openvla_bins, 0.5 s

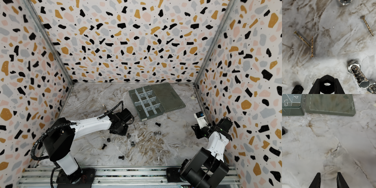R 338 205 829, -25 -7 97, 94 -26 23, 25. L -131 248 869, 2 47 88, 97 22 -14, 20. Camera 883, 1 -65 -76

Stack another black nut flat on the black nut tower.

128 128 128 128 128 128 67 90 142 115 129 126 127 0
